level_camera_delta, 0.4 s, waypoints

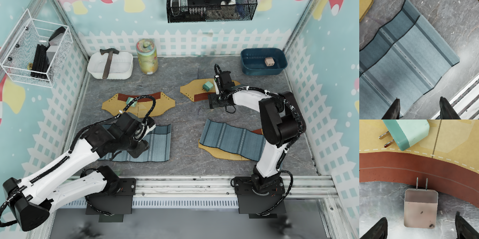R 171 857 569, -8 88 46, 98 0 18, 73. L -164 769 310, 29 91 30, 72 0 -70, 42. Camera 902, -2 88 48, 100 2 0

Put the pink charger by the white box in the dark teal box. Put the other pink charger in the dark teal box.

R498530512503504501499 L501500499500499500499
